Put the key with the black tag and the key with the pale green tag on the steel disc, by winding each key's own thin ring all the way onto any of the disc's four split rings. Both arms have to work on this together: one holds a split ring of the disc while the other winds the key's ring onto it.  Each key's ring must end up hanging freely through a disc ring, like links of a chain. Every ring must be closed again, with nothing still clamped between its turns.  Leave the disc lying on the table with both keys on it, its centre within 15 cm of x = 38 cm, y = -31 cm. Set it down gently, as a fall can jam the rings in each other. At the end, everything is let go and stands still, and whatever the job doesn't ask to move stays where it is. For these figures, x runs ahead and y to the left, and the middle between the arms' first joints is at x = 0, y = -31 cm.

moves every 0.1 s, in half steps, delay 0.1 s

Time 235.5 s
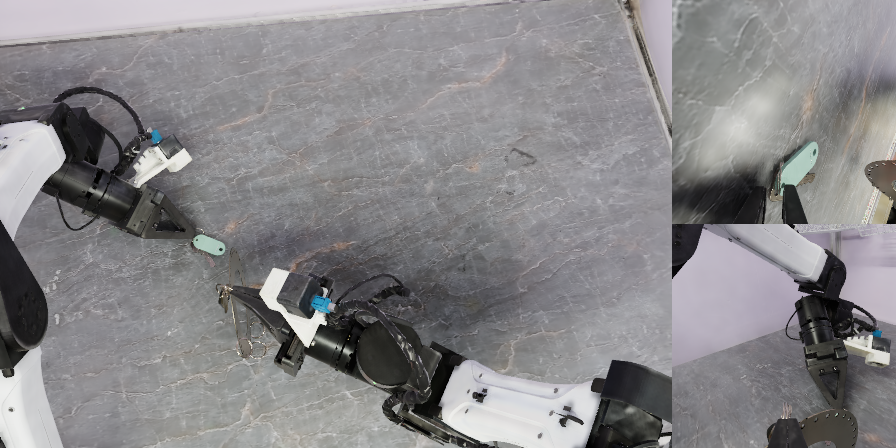C570 R475640282408503540540513591002 L450679313573566480557426465009

L508500505
L508502503
L508502505
L508502503
L508502503
L506502505
L504502504
L500502504
L498502504
L498500504
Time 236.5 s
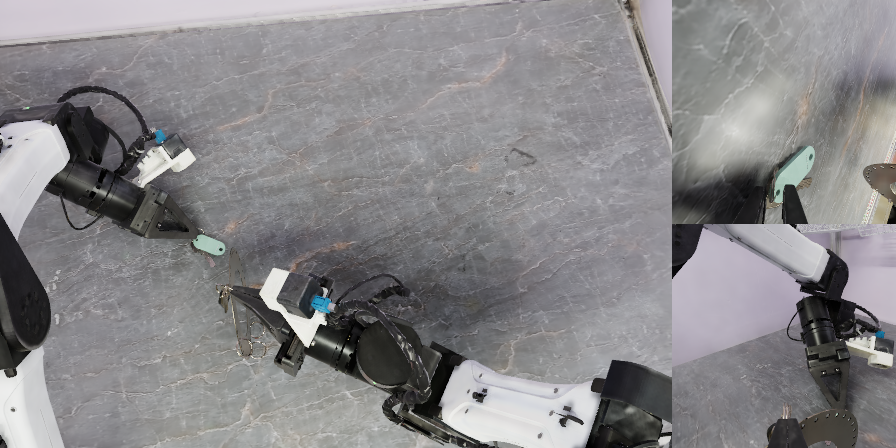C570 R475640282408503540540513591002 L451679313573565480557426464009

hold
hold
hold
hold
hold
L502500502
hold
hold
L502500500
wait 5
L504500498
L504500498
L504500496
hold
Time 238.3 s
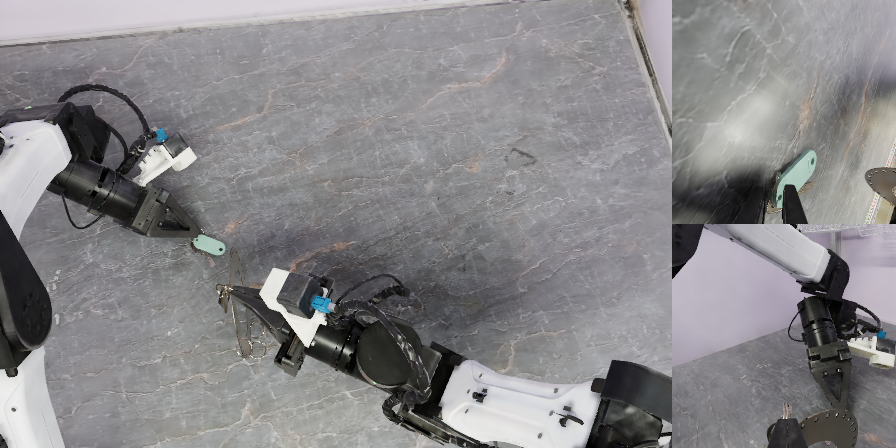C570 R475640282408503540540513591002 L452679314573566480557426464009

hold
L500500496
L500500496
L500498496
hold
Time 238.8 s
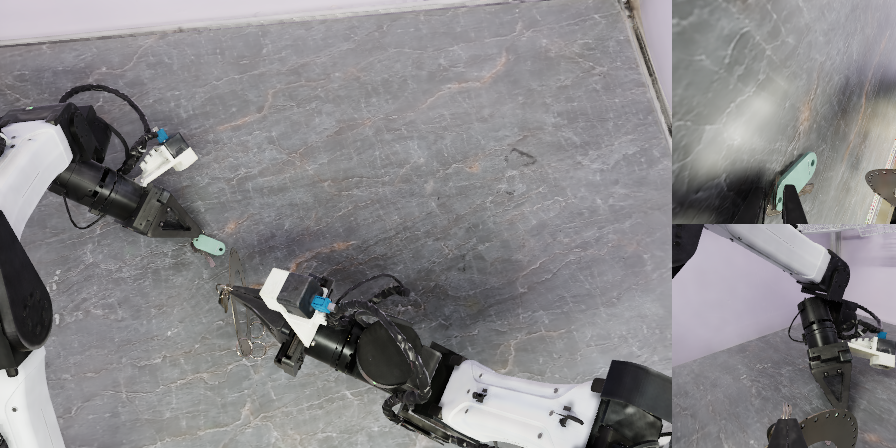C570 R475640282408503540540513591002 L452679314573566480557426464009

hold
hold
hold
L500496500500502500495
L500496500500502500495
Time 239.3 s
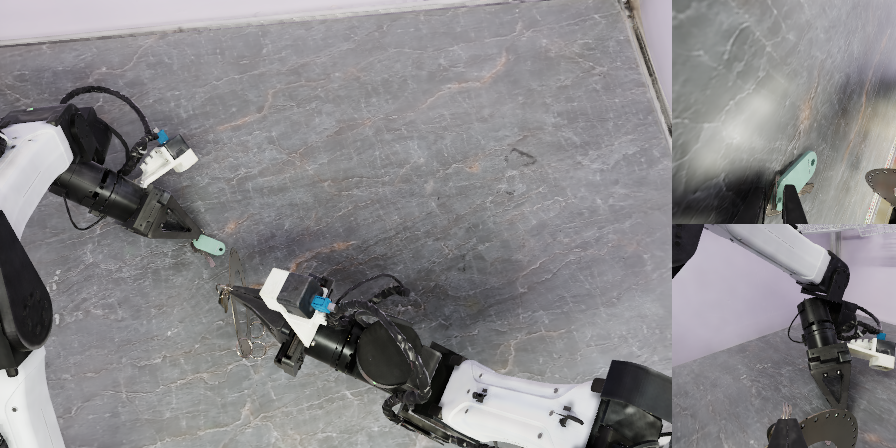C570 R475640282408503540540513591002 L452680313573566480557426464006

hold
hold
hold
hold
hold
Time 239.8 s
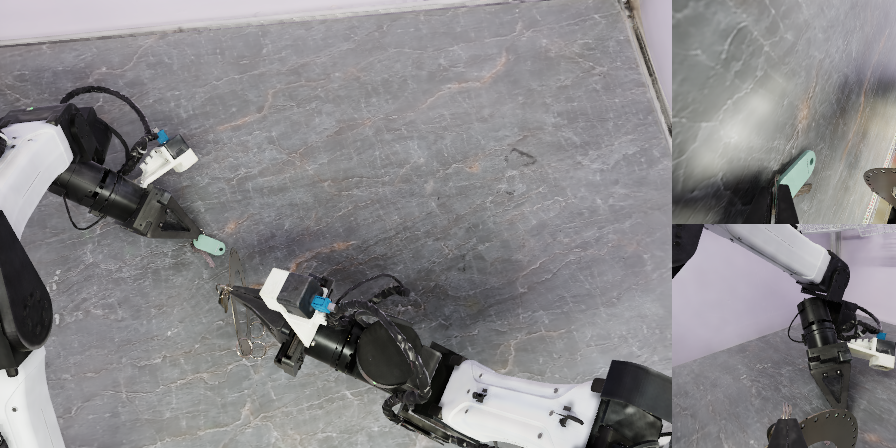C570 R475640282408503540540513591002 L452679313573565480557426464002

hold
hold
L498504500
L498504500
L498504500
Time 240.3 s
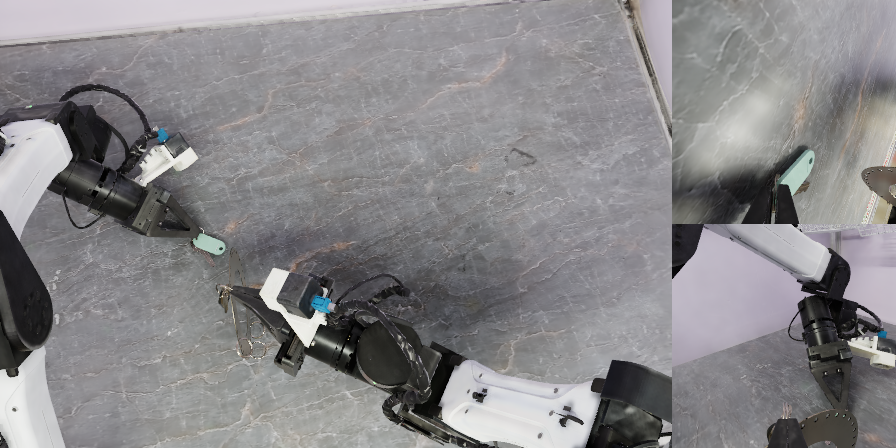C570 R475640282408503540540513591002 L452678313573565479556426463002

L498506498
L498504498
L498506498
L498504498
L498504498
L498504498
L498504498
L498504498
L498504498
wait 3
R502500498500506500499 L500474498495504510500
R504500496500512500499 L500446496492508521500
R511500495500524500499 L505426492491510533500
R518498496500534500499 L510418485490510543500
